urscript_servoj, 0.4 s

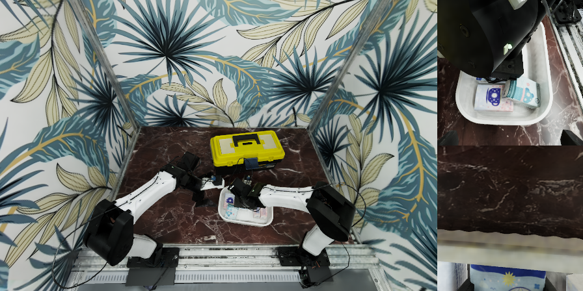R joints 52 97 50 -28 14 57, 230 -76 20, 33 5 -94, -10 -99 -8, 44. L joints -28 81 55 -41 45 59, 209 58 153, -10 -75 -66, -99 12 2, 88. Camera -109 59 880, 63 -2 -78, -1 -100 2
servoj([0.9007, 1.6845, 0.8696, -0.4963, 0.2481, 0.9912]) # right
rq_move(131) # right
servoj([-0.4960, 1.4187, 0.9610, -0.7212, 0.7768, 1.0319]) # left
rq_move(7) # left

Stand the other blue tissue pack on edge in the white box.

servoj([0.9109, 1.5509, 1.0201, -0.7985, 0.2412, 1.0038]) # right
rq_move(164) # right
rq_move(6) # left
